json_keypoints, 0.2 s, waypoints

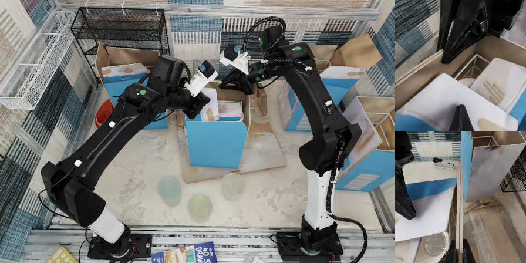R 412 -38 313, 9 85 -52, 99 -11 0, 6. L 350 20 311, 45 -66 -60, -83 -56 -1, 0. Camera -138 40 861, 56 1 -83, -1 -100 -2
{"right": {"points": [400.7, -139.4, 375.7, 398.7, -36.3, 313.1, 424.6, -39.1, 313.0]}, "left": {"points": [295.0, 99.0, 382.2, 341.3, 14.1, 310.5, 357.8, 25.3, 310.7]}}

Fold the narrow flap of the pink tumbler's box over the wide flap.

{"right": {"points": [400.7, -139.5, 375.9, 401.7, -36.7, 313.1, 421.6, -38.9, 313.0]}, "left": {"points": [295.3, 95.8, 376.8, 340.0, 12.0, 302.9, 356.6, 23.1, 303.0]}}
